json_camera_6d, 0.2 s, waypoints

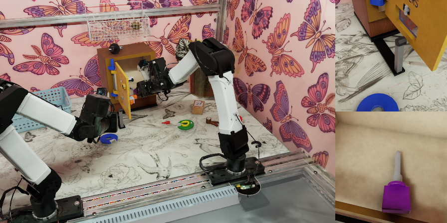R -113 -101 1339, -53 5 85, 80 -31 52, 46. L -214 26 1089, 5 -13 99, 100 2 -5, 42. Camera 715, 0 -86 -51
{"right": {"position": [-0.113, -0.101, 1.339], "rotation": [-0.286, -0.950, -0.123, 0.798, -0.308, 0.518], "gripper": 0.046}, "left": {"position": [-0.214, 0.026, 1.089], "rotation": [0.011, -0.991, -0.135, 0.999, 0.017, -0.049], "gripper": 0.042}}

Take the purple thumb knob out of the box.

{"right": {"position": [-0.109, -0.096, 1.339], "rotation": [-0.295, -0.953, -0.070, 0.817, -0.290, 0.499], "gripper": 0.047}, "left": {"position": [-0.214, 0.026, 1.089], "rotation": [0.009, -0.991, -0.136, 0.999, 0.016, -0.050], "gripper": 0.041}}
